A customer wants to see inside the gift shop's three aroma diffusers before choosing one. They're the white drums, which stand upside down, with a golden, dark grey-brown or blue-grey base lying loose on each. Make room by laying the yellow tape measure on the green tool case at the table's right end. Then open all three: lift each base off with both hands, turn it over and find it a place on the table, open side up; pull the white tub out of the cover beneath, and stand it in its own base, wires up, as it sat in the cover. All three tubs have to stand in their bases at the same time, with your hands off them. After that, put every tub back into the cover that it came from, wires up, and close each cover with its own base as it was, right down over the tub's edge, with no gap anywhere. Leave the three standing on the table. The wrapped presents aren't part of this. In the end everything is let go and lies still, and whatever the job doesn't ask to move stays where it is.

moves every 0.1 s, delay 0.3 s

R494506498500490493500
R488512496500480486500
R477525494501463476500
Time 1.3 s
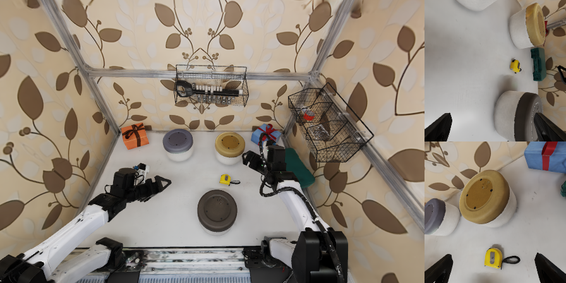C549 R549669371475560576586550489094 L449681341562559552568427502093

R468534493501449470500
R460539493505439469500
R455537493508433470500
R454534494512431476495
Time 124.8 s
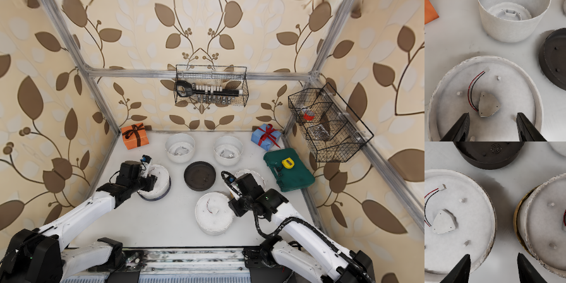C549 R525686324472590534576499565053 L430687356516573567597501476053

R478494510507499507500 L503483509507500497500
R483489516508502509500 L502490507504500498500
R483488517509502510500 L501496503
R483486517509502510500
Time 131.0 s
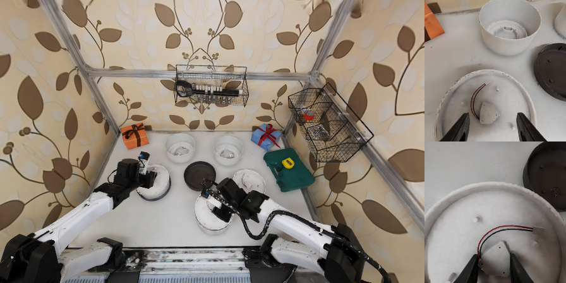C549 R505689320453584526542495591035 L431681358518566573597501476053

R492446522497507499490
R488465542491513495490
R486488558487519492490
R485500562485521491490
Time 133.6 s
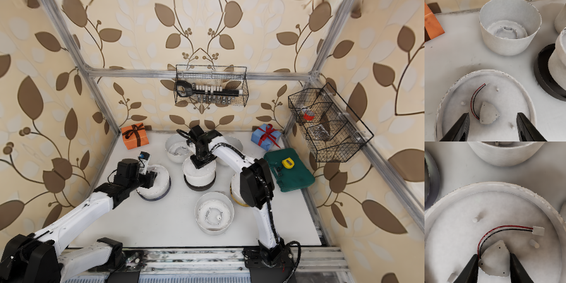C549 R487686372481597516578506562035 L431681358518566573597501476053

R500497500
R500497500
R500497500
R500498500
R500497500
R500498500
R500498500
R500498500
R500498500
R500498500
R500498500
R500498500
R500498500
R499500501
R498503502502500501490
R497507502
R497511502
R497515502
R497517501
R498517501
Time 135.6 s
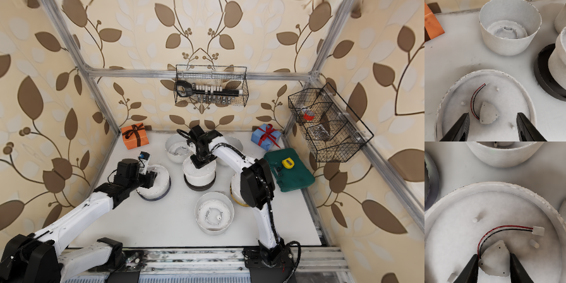C549 R487686373480597517579505562035 L431681358518566573597501476053

R498517500
R498514500500500500490
R498511500
R497509503
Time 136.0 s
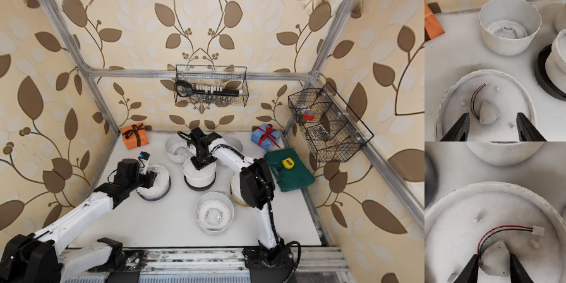C549 R487690373480597517579505561035 L431681358518566573597501476053

R496509504
R493509512503500501490
R489509520505500502490
R488511522511500504490
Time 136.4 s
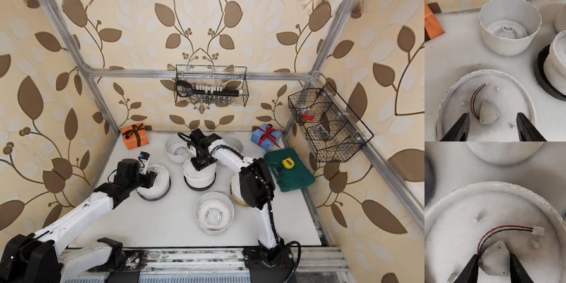C549 R487691373480596518579505562035 L431681358518566573597501476053

R488514520515501506490
R495522509514501505490
R498517501513500505490
R502515495510500502490
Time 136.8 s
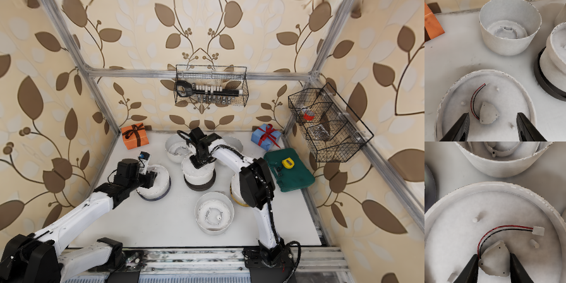C549 R485691376477594524579504561035 L431681358518566573597501476053

R503519490506500500490
R501517492503499498490
R500516494
R499515495
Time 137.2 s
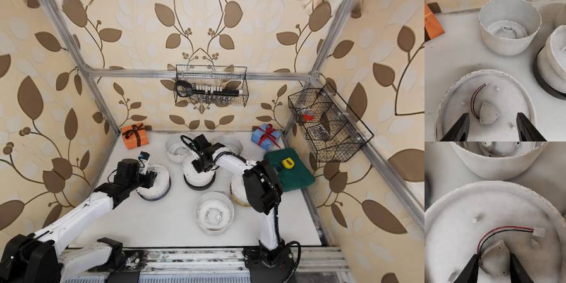C549 R486695376473590533579502561035 L431681358518566573597501476053

R497513496
R497512496
R497512496
R497511497
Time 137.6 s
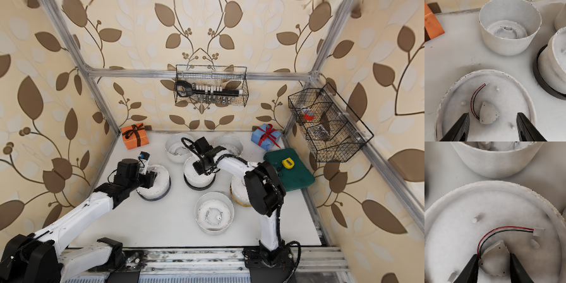C549 R487695375473590535579500561035 L431681358518566573597501476053

R497509499
R498507500
R499506501
R500506500
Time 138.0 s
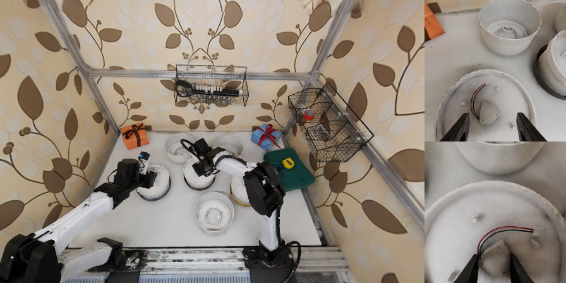C549 R487697374474590535579499561035 L431681358518566573597501476053

R500505499
R500502499
hold
hold
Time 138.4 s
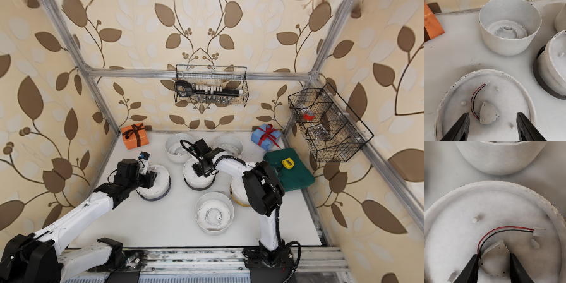C549 R487698374474590535579499561035 L431681358518566573597501476053

hold
R500500500500500500520 L498501494
R500500500500500500520 L495502487501500500500
R503496496499500499515 L493508483502500499500
R506493492497500498500 L493510483504500499500
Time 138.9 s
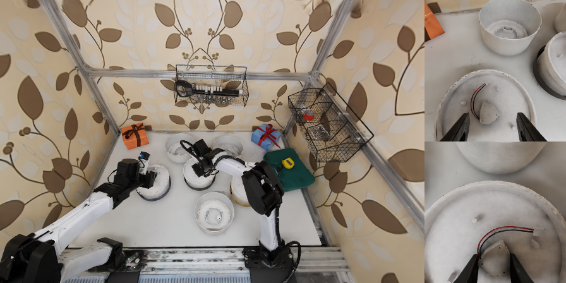C549 R486698374474590535579499561037 L431681358518567572597501476053

R506477493497501498500 L496511489503500499500
R506461495499501499500 L500509496502501499500
R513446498505505504500 L501499503503501499500
R523439498511508508500 L502494505504501499500
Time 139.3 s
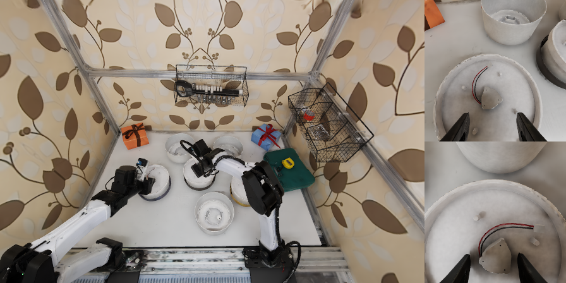C549 R487699373475591534579499562054 L428687352517568571597501477053

R548450488514514510500 L502493505504501499500
R567467483515519511500 L502495504503501499500
R581484479514522509500 L502496503
R581489480515522509500 L502496503
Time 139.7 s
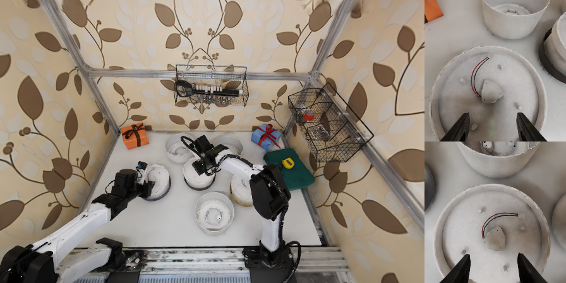C549 R490687371473588538580498560054 L428689351517568571597500477053

R577489479516521508500 L502496502
R575488478517520508500 L502497501
R575487479518519507500 L501498501
R575488479518519506500
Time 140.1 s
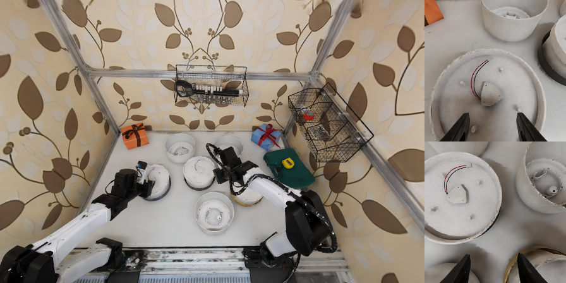C549 R516685361477582552590498543054 L428689351517567572597500477053

R560496485515515504500
R544504489512511503500
R521511495506505502500
R508513497503502502500
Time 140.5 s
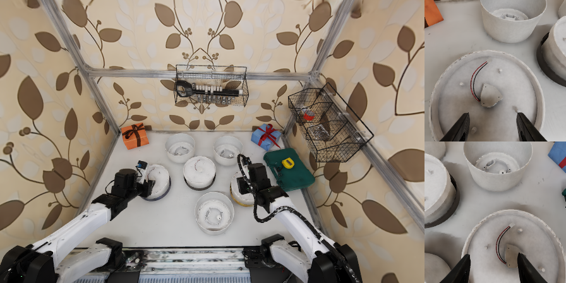C549 R543684352487571569598498521054 L428688352518566573597500476053

R501503502503500502500
R500497503503500502500
R500493504503500502500
R501494503503500502500
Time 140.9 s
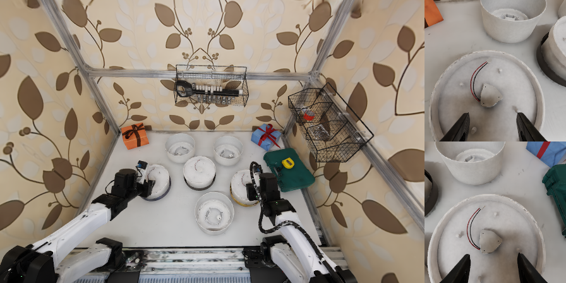C549 R551689349492569572599498513054 L428688352518566573597500476053

R501494503503500501500
R501494503503501501500
R501495502
R501496502
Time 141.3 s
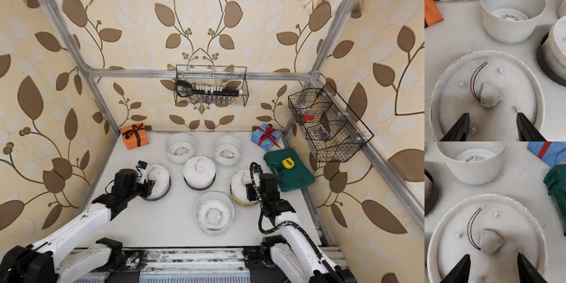C549 R551689349491568573599499513054 L428688352518566573597500476053

R501497501
hold
hold
hold
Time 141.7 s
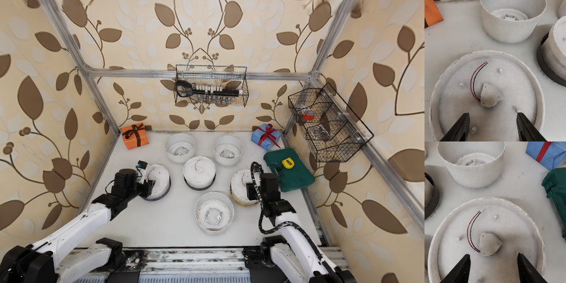C549 R551688350491567574599499513054 L428688352518566573597500476053

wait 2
R498499505501500501500 L501498506502500500500
R497498511503501501500 L502496512503501499500
R494503515503501501500 L503500520504501499500
R492508518503500501500 L503503526504500499500
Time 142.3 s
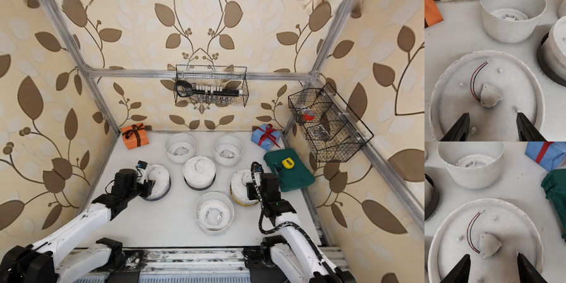C549 R551688350491566575599499513054 L428688352518566573597500476053

R493514514 L502506523504500499500
R495517509 L502507518504500499500
R497516505501500500500 L501508512504500499500
R497514504 L500512508502500500500
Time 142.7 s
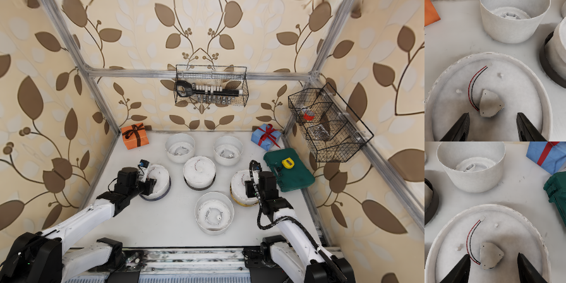C549 R550690354490565575599500513054 L429692356518567572597500476053

R498511503500500500500 L499515502
R498510500499500499500 L498517497498499501500
R498506500 L497513496
R498504500 L497509497
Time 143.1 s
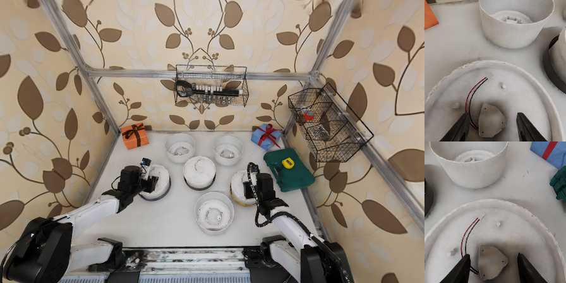C549 R549696355490566575599500513054 L430694360519565574597500475053

R499504499 L498508497
R499504499 L498508496
R499505498 L497509496
R499505498 L497509496
